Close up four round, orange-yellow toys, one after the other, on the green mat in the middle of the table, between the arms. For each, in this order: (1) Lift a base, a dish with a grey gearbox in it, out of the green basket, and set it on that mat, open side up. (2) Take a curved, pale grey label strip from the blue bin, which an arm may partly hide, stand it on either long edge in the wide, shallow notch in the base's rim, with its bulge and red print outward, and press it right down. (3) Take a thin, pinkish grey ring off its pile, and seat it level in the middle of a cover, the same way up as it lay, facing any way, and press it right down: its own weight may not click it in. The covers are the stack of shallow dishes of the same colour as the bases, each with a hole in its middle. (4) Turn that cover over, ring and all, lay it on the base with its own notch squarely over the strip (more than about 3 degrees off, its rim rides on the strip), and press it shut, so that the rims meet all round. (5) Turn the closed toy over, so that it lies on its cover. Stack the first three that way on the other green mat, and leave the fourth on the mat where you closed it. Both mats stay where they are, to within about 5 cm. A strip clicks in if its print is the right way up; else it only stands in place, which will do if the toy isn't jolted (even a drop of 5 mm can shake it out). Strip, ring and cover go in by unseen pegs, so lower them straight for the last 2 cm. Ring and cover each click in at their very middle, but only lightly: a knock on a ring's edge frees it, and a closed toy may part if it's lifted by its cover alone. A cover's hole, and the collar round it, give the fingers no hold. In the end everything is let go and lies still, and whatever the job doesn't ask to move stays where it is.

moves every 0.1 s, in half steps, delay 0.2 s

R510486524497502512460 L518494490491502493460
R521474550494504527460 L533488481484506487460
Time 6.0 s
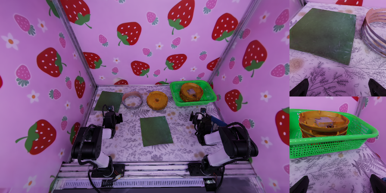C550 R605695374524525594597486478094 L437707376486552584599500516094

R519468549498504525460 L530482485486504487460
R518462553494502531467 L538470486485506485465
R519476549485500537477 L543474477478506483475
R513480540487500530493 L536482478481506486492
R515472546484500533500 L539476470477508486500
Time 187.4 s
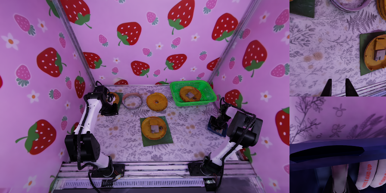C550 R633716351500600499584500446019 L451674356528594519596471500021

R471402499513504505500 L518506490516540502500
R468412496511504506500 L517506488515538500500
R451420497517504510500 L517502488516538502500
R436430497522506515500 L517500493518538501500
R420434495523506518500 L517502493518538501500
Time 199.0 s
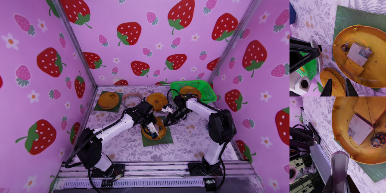C550 R534687341432562462555578529019 L518683344556581520423559475021

R498498501501500502504 L535486526517506499500
L532486523515504500500
L533488525515504500500
R498500501500500500490 L533486525515504500500
L528488525513504499500
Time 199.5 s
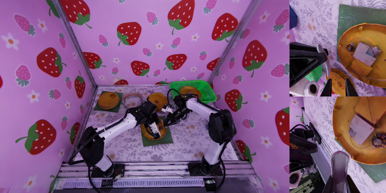C550 R534687341431562462554579529019 L522682345555581522421559484021

R500500500500500500504 L521490524510502498500
L518490523509500496500
L516490522507498497500
L516490522507498497500
R500500500500500500490 L516492522507498497500
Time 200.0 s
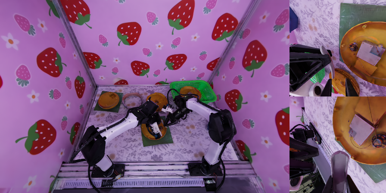C550 R533687341431562462554579529019 L524682345555581522420558487021

R500500500500500500504 L514492518506498498500
L511494510
L507496506
R500500500500500500490
hold
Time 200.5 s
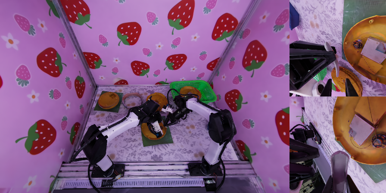C550 R533687341431562462554579529019 L526681348555579525420559489021

R500500500500500500504
hold
L503510501497496499500
R500500500500500500490 L508518503495492498500
L508520503495490498500
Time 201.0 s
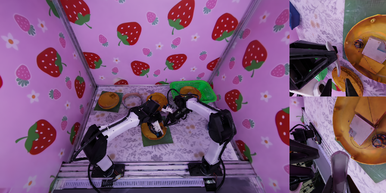C550 R533687341431562462554579529019 L526680348556579526420560489021

R500500500500500500504 L508522503495492498500
L507522501495494498500
L505526502496496500500
R500500500500500500490 L504528500
L506530499
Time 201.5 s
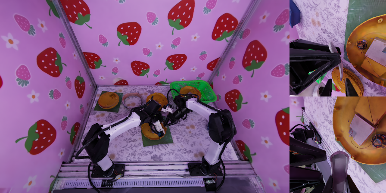C550 R533687341431562462554579529019 L529682349556578527422561486021

R500500500500500500504 L506530498
L501524497
L498520496
R500500500500500500490 L496516495
L493516494
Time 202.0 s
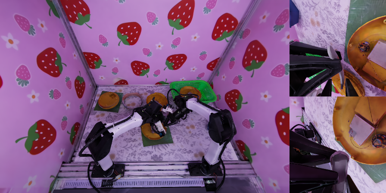C550 R533687341431562462554579529019 L531685350556578527422561486021

R500500500500500500504 L493518494
L493518494
L493516494
L496512495
R500500500500500500490 L497506497
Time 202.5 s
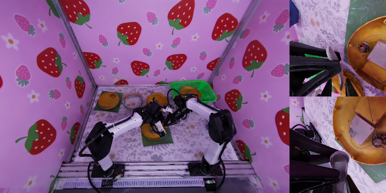C550 R533687341431562462554579529019 L530685350556578527422561485021

hold
R500500500500500500504
hold
hold
R500500500500500500490 L500500500500500500479
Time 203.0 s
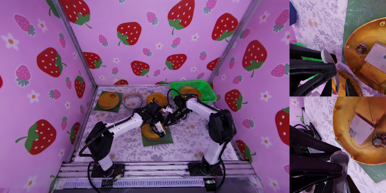C550 R533687341431562462554579529019 L530687350555579526422560484021

R500500500500500500504 L500500500500500500479
L500500500500500500494
hold
R500500500500500500490
hold
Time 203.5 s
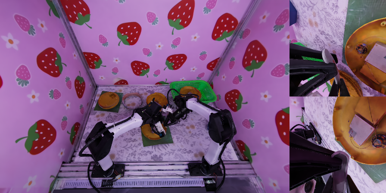C550 R533687341431562462554579529019 L530686350556579526422560484003

R500500500500500500504
hold
hold
hold
R500500500500500500516
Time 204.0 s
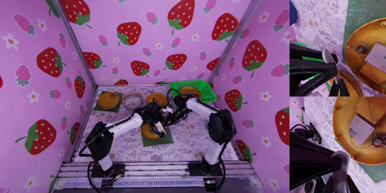C550 R533687341431562462554579529019 L530686350556579526422560483003

R500500500500500500516
R500500500500500500511
hold
hold
hold
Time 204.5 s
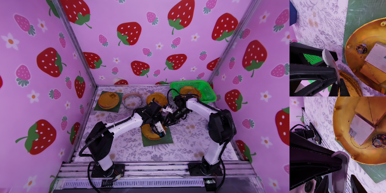C550 R533686341431562462554579529034 L530686350556579526422560484003

R511492506
R521482513
R530474515
R535472511
R523492527509490501466 L493506490493490503498
R510510548518484501466 L488510481485480506498
R501524558522482501486 L486512478482474508498
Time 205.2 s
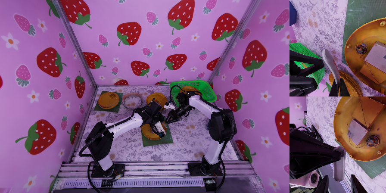C550 R537683346429561464554579529034 L530687350555579526422560484003

R487542551525478502500 L483512475479470507498
R478554544527478506500 L479512476479466507498
R469560539528476505500 L478508479481464506498
R455566532531474506500 L477508477482464508498
R443566525533472505500 L476508475482462508498
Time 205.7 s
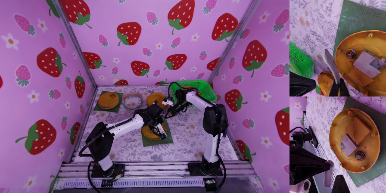C550 R535687357429562465547578542000 L527690346547585524422553467003

R437568521533472505500 L476506475482462508498
R435570517535470505500 L474506476482462508498
R434570513535470505500 L474508476482460508498
R436568508534472503500 L475506478483462507498
R457548507527480502500 L473510472480458509498
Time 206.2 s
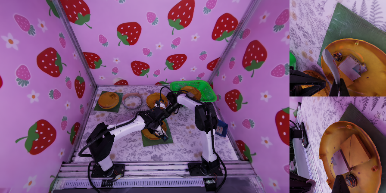C550 R524699359432563463535573559000 L524694341536590522427543447003

R479528511520488500500 L471514467476454510498
R496514515515494500500 L470516465473450514498
R499510513512496497500 L470518465471448514498
R502512510509498496500 L473518468472448516498
R503512507509498496500 L477510473474448516498
